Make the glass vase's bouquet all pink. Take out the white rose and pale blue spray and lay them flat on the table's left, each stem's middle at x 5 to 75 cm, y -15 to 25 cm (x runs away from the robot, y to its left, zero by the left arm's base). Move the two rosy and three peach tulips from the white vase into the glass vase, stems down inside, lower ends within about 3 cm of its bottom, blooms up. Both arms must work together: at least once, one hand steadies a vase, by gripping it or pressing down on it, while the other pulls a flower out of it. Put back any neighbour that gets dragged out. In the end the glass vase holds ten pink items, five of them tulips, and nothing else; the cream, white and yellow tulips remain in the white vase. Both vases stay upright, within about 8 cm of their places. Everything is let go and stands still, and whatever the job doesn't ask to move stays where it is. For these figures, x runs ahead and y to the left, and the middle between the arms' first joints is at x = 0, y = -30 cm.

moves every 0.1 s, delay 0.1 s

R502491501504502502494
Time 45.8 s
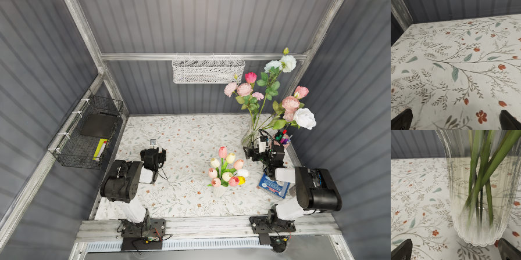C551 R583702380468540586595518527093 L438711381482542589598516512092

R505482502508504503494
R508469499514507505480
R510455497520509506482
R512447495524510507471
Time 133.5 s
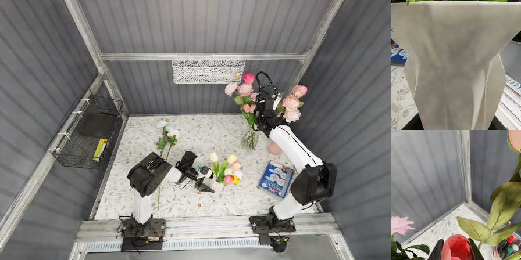C551 R598642404554530578578516440039 L527702320589512456456498410061

L499501499
L499501499
L499501499
R496501495498499500500 L499501499
R493500490497499499500 L499501499
R480490483500492500500 L499501499
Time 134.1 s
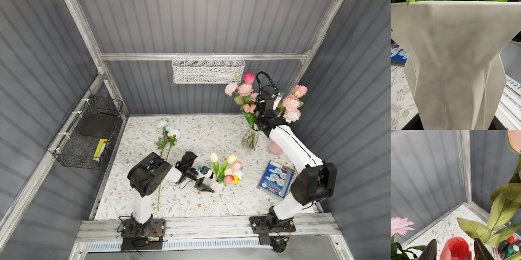C551 R598642404555530578578516439040 L527702320589512456456498410061

R469480477503485501500 L499501499
R459473472508472502500 L499501499
R456471472511462503500 L499501499
R458479470513458502500 L499501499
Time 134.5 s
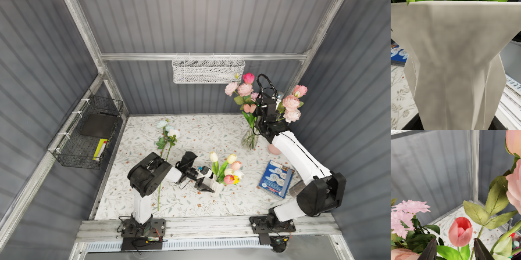C551 R590637395539527588588519456040 L527702320589512456456498410061

R457484471515455502500 L499501499
R458491467516455501500 L499501499
R457494464517455500500 L499501499
R454494458518454500500 L499501499
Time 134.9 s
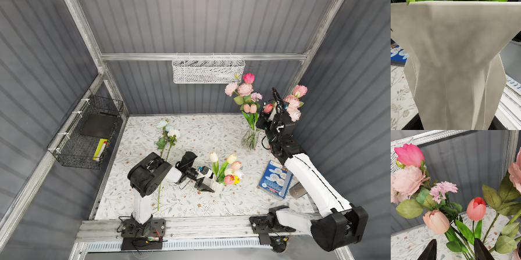C551 R582637383503516599597525493040 L527702320589512456456498410061

R454494453520454500500 L499501499
R455496447520454501500 L499501499
R455498443520454501500 L499501499
R456499438519454500500 L499501499
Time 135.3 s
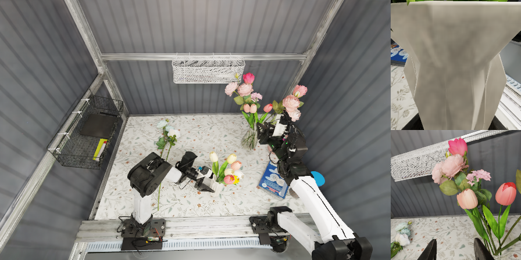C551 R575641368466501594591525532040 L527702320589512456456498410061

R457499434519453500500 L499501499
R459502429517453498500 L499501499
R460504425516453497500 L499501499
R461506421513454493500 L499501499
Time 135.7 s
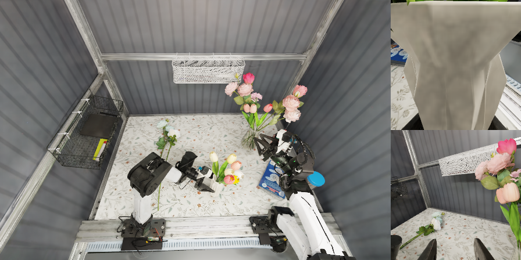C551 R567644350435486574572518567040 L527702320589512456456498410061

R463508418512455490500 L499501499
R468509421510461487500 L499501499
R473513427507466485500 L499501499
R481512450502476488500 L499501499
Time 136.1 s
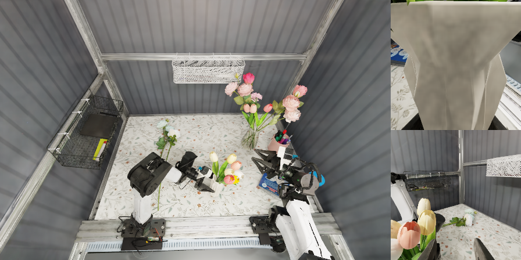C551 R560645331413483547547504588040 L527702320589512456456498410061

R489511472498485492500 L499501499
R495509487496492495500 L499501499
R497507493496495497500 L499501499
R499505496495497499500 L499501499
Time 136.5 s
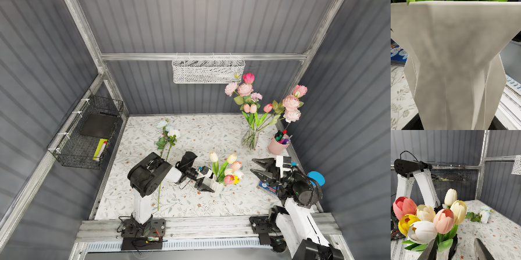C551 R556647321406489533533496594040 L527702320589512456456498410061

R499505500494498500500 L499501499
R500506501493498501500 L499501499
R500505501494498500500 L499501499
R500505502495498500500 L499501499
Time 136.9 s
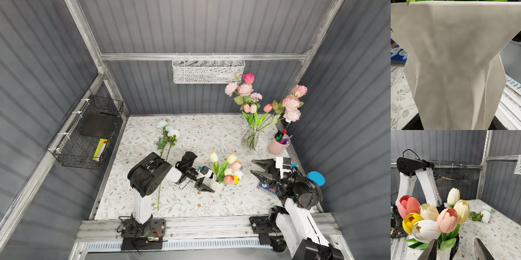C551 R556647321406490532533497594040 L527702320589512456456498410061

R501503502496499500500 L499501499
R501502501 L499501499
L499501499
L499501499
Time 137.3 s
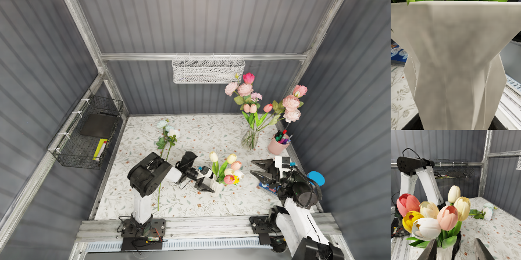C551 R556648321406491532532500595040 L527702320589512456456498410061

L499501499
R501505509497502502500 L499501499
R502511518495505503500 L499501499
R497513520496506501500 L499501499
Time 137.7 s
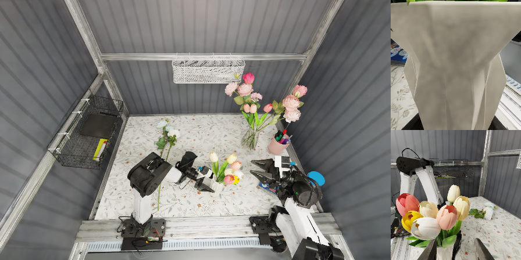C551 R556649322406492532532502595040 L527702320589512456456498410061

R492514520498507500500 L499501499
R487509518499506499500 L499501499
R486504517500506499500 L499501499
R487500513501506499500 L499501499
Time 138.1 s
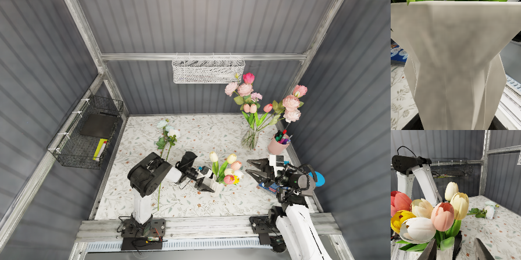C551 R552652324406491532532505595040 L527702320589512456456498410061

R487496508503506499500 L499501499
R488491504505506499500 L499501499
R487488502507506499500 L499501499
R487486503508505499500 L499501499
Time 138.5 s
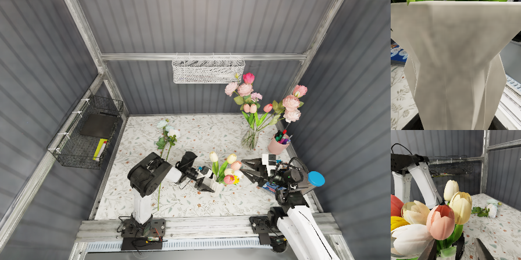C551 R546653325406493533533507594040 L527702320589512456456498410061

R486484504508504500500 L499501499
R487484503507501500500 L499501499
R488485501506499500500 L499501499
R493487501506500501500 L499501499
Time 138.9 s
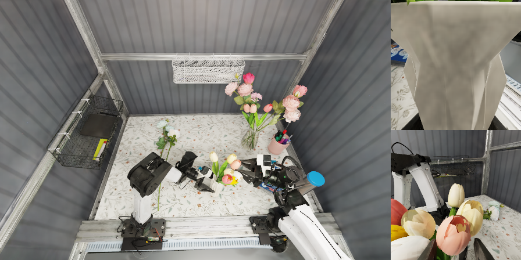C551 R542653324406493532532507595040 L527702320589512456456498410061

R497486500507500501500 L499501499
R500486500507501501500 L499501499
R500486499507501501500 L499501499
R500486499507501501500 L499501499
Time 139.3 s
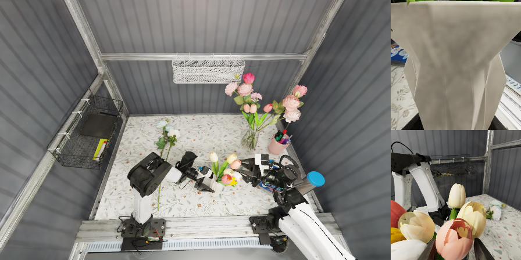C551 R541653325405493532531507595040 L527702320589512456456498410061

R500486499507500501500 L499501499
R500487499507500501500 L499501499
R500489499506500501500 L499501499
R499494499504500501500 L499501499
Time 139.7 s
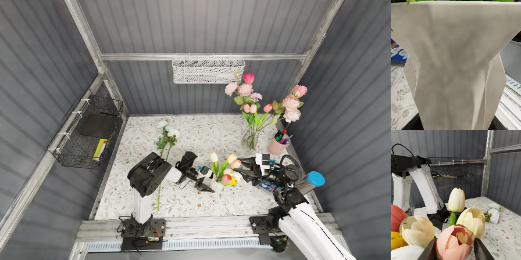C551 R541650325406491532532503595040 L527702320589512456456498410061

R499497499 L499501499
L499501499
L499501499
L499501499
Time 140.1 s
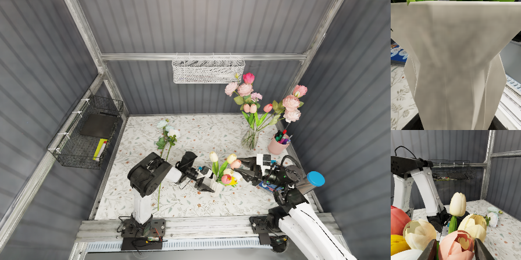C551 R541649324406490532532501595040 L527702320589512456456498410061

L499501499
L499501499
R497501501 L499501499
R495501502 L499501499
R495501502499500499460 L499501499
R498500503500501499460 L499501499
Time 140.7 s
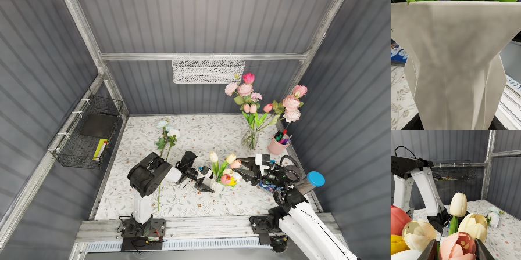C551 R539650324405490531531502595025 L527702320589512456456498410061

R500498502500501500476 L499501499
R500499501500500500476 L499501499
R500500501499500500476 L499501499
R503497501489500504490 L499501499
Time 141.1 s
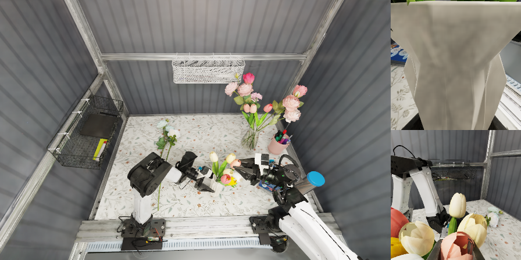C551 R539649325406490532532501595025 L527702320589512456456498410061

R506495501479500508490 L499501499
R513486502478503510490 L499501499
R518480501480504511490 L499501499
R521473501481507509490 L499501499
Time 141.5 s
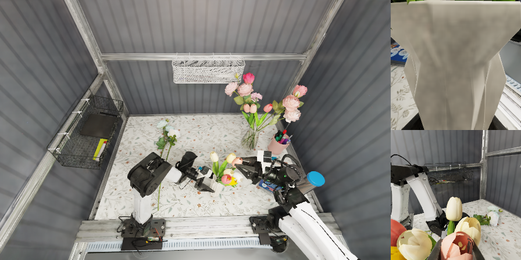C551 R543645326408487538536512592025 L527702320589512456456498410061

R522472502481508507490 L498501499
R522467503483510504490 L498501499
R522467505484512501490 L499501499
R521465506485515498490 L499501499
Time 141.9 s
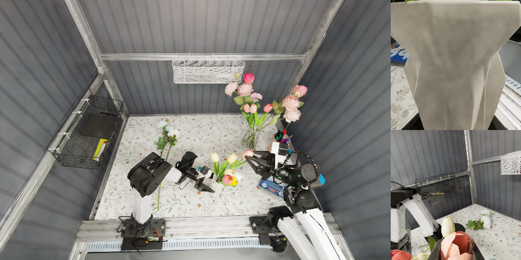C551 R550629327415485550547521586025 L527702320589512456456498410061

R521464508484517497490 L499501499
R521465511483519496490 L499501499
R521468514483520495490 L499501499
R518477512485518492490 L499501499
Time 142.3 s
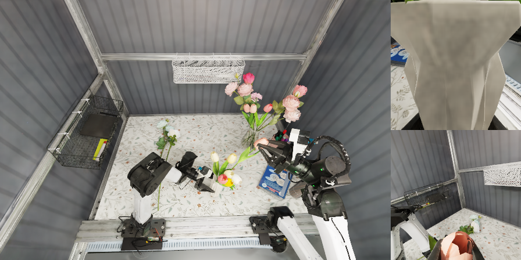C551 R556608327424489564561524576025 L527702320589512456456498410061

R516484510487515489490 L499501499
R512495510489512483490 L499501499
R510501511491509478490 L499501499
R509503520493509477490 L499501499
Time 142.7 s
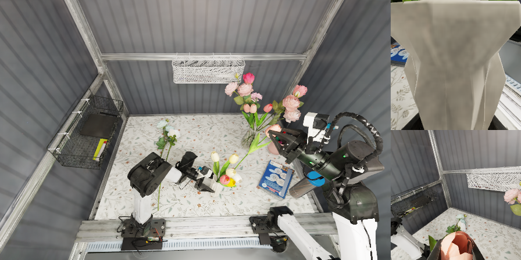C551 R560596329433500574573518566025 L527702320589512456456498410061

R510502528495511478490 L499501499
R508494540499513485490 L499501499
R507485549503515491490 L499501499
R506481559505517499490 L499501499
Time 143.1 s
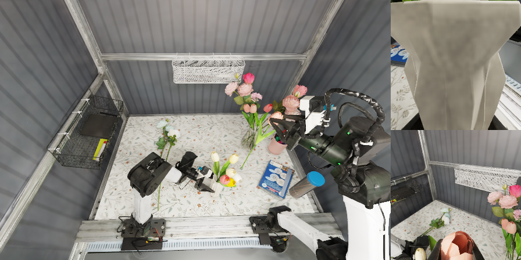C551 R561591339442511581581506558025 L527702320589512456456498410061

R505477566508519504490
R501479567509518506490 L499501499
R498479565509516508490 L499501499
R496485547507510506490 L499501499
